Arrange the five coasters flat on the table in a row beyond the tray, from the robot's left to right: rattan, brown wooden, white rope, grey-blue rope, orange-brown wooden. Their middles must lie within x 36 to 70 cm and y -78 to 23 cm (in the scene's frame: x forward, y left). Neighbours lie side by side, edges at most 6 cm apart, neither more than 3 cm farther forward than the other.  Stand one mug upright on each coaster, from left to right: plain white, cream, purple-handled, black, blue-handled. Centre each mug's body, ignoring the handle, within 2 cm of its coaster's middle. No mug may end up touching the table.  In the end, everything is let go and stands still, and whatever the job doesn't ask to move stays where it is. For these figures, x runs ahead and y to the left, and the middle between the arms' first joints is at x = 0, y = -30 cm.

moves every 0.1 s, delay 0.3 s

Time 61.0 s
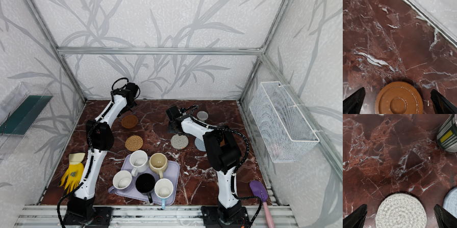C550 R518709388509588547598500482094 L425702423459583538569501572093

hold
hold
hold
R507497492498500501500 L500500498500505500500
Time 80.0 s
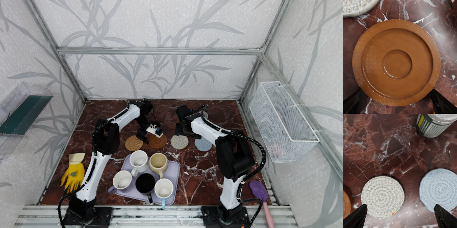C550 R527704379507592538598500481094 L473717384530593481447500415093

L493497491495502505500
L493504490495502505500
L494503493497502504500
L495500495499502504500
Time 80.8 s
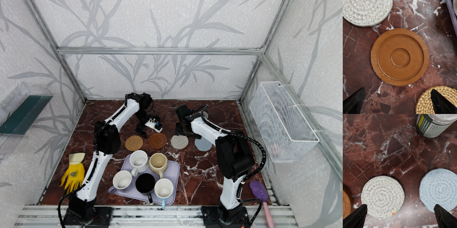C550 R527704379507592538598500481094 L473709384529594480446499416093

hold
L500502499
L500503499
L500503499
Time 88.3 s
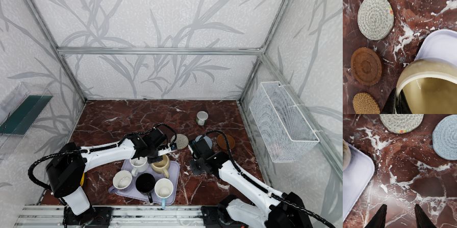C550 R533703332485592535593501538041 L487702348524591534520529407005

L509488503
L507495502
L505501501
L505501502
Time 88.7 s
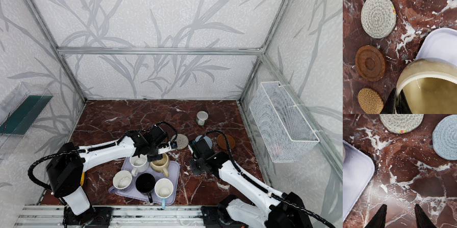C550 R533703332485592535593501538041 L487698348522591534520530407005

L506500503
L507500503
L507499503
L506499503
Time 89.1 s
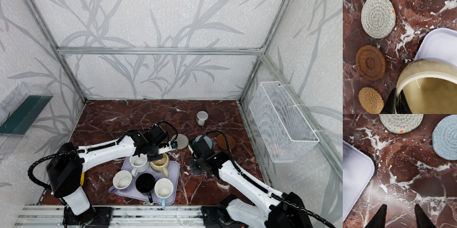C550 R533703332485592535593501537041 L487698348521592533519529406005

L505498502
L503498502
L503499501
L502499501
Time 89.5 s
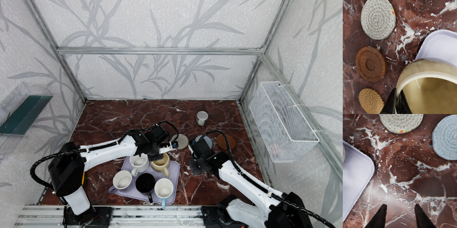C550 R533703332485592535593501537041 L488698348521592533519530406005

hold
hold
hold
hold
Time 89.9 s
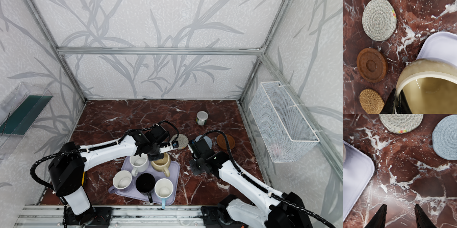C550 R533703332485592535593501537041 L488698348522592534519530407005

L500501509501495501495
L500503519501490502495
L499503529500484502495
L494502533500481503495
L487502534500479503495
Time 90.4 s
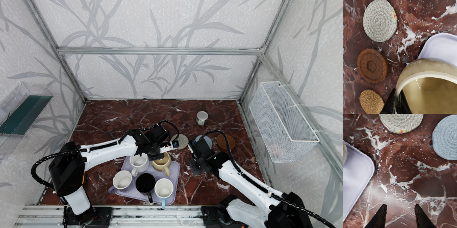C550 R533703332485592535593501537041 L490698350522591534521530407005

L482502533500478503495
L478502531499478503495
L476502530499478504495
L473501529499479504495
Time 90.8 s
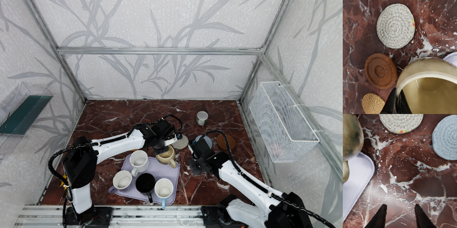C550 R533703332485592535593501537041 L492698360517591538536531412005

L470501529499479504495
L466501527499479504495
L465501526499478504495
L464501525499479504495
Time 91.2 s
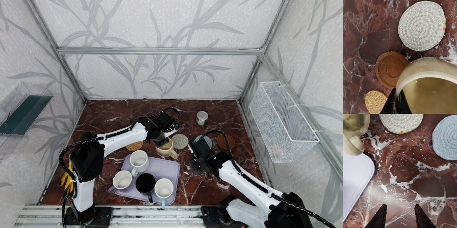C550 R533703332485592535593501537041 L487698371509591541554530421005

L464500524499479504495
L471501516499484504495
L473504514499485504495
L475506512499487504495
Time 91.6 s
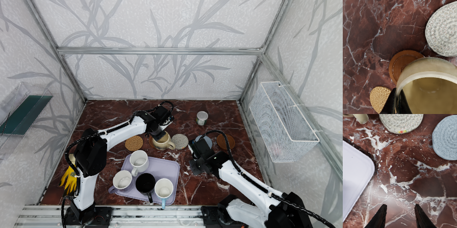C550 R533703332485592535593501537041 L481697379502591541566530431005

L477507512499488503495
L480510509499490503495
L483511506500492503495
L487512503500494503495
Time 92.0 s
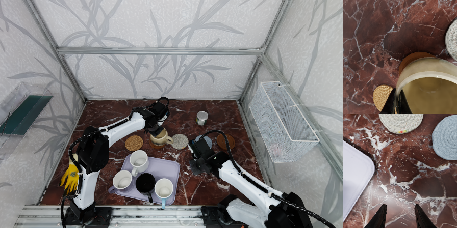C550 R533703332485592535593501537041 L477698384498591541573529438005

L489512502500495503495
L488511502500496503495
L490509499500497503495
L491507496499498503495
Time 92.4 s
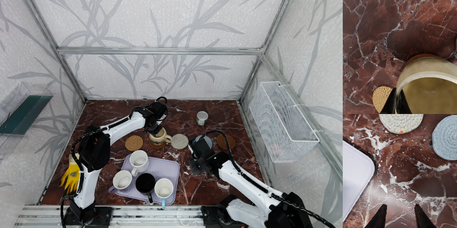C550 R533703332485592535593501537041 L476700385497591541576529441005

L492506494499498503495
L492505493499498503495
L490506494499498503495
L490505495499498503495
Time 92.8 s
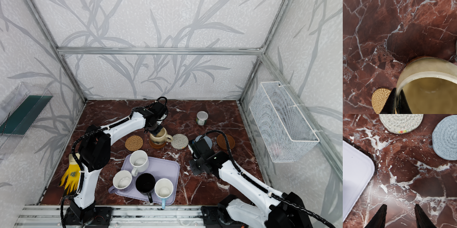C550 R533703332485592535593501537041 L476701386497591542576529442005

L490505495499498503495
L490505494499498503495
L490505494499498503495
L490505495499498503495
L491505495498498504495
L491505495498499504495
L492505495498499504495
L492505495498499504495
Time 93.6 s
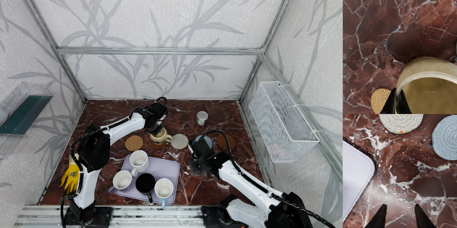C550 R533703332485592535593501537041 L476701386497591542577529443005

L492505496497500504495
L493505496497500504495
L494504495497501504495
L495504496498501503495
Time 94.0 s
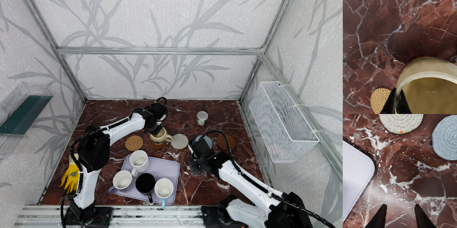C550 R533703332485592535593501537041 L476701386497590543578529444005

L495504496498501503495
L496504496498501503495
L496504496498501503495
L497504496498501502495
L498504497
L499504497
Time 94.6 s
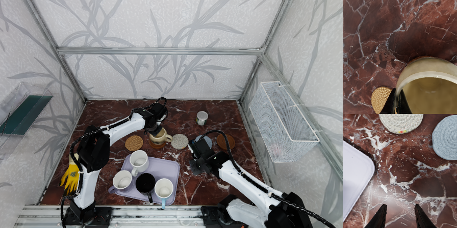C550 R533703332485592535593501537041 L476701385496590543577530444005

L499504497
L499504497
L499504497
L499504497
L499504498
L500504498
L500504498
L500504498
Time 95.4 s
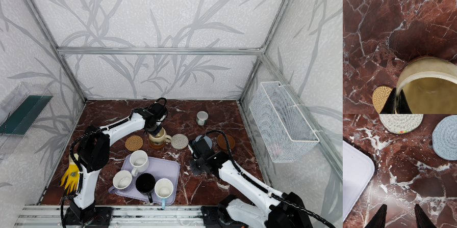C550 R533703331485592535593500538041 L475701385495591542576531443009

L500503498
L500503498
L500503498
L500503498
L500503498
L500503498
L500503498
R492490493500503500500 L500503498498500500527
R485479486501505500500 L500503498498500500527
R487480486501505501500 L502501501500499499519
R490478484500509500500 L510491512505498494500
R492479480499511499500 L513486516508498492500
R486474475499511498500 L514485516508498492500
R493482482499511499500 L513486515508499493500
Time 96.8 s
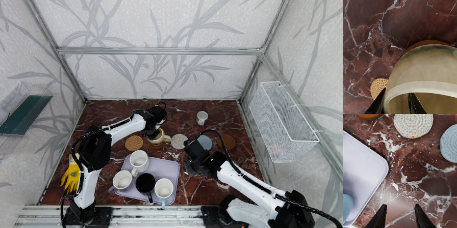C550 R526696327484591537593501537041 L471705380489593535573531440031

R495485481499513497500 L514474510506499494500
R494485478499514496500 L514464503504499496500
R485482474499513497500 L511455493502499497500
R484481474500514498500 L507454484499500498500
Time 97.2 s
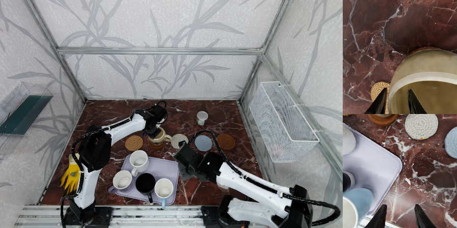C550 R519688320485591538594502533041 L474701384493592540576531442031

R496490484500514497500 L502468481
R496494483501513496500 L493474473497501497509
R493496481501513496500 L485477468497502495509
R487507483502511497500 L479477461496502493505
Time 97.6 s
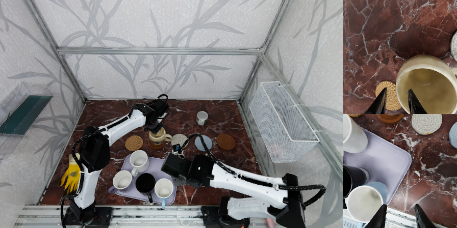C550 R510682312486592537596503529041 L477693383494592540576530443031

R487519490502510498500 L479477462497502491500
R496525500502510498500 L481480464497503491500
R498526505503507498500 L480485466496503491500
R501518505503505498500 L481487468496503491500
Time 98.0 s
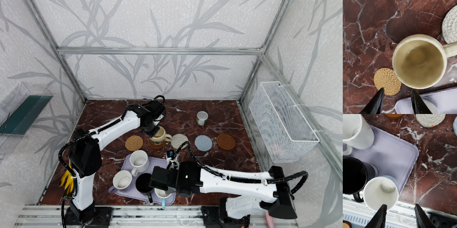C550 R504683306490592538597501522041 L472688372498594535576524440039

R503511505503503498500 L483488469497504491500
R504506504502502498500 L488488476498504492500
R506506503502502498500 L491489480499504493500
R508506503502502497500 L492491483499503494500
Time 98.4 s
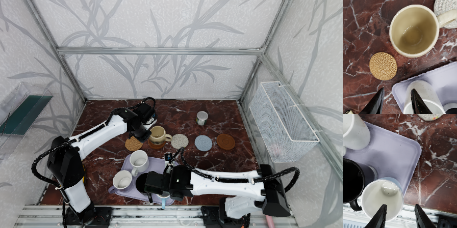C550 R502688306492592538598501518041 L464686361505596529577515438039

R508506503502502497500 L491494483498503495500
R507505502502501497500 L492493485499503496500
R505503502 L493493487499503496500
R503501501 L493494487499502497500
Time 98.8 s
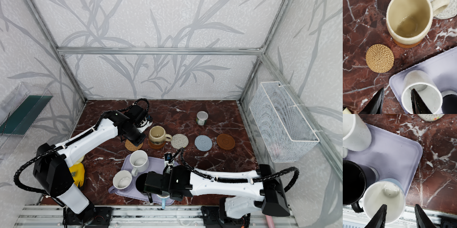C550 R503689307493592540599501517041 L461683356511596527577509437039

R502500501 L493495487499502497500
L493496487499502498500
L493496486499502498500
L494496489
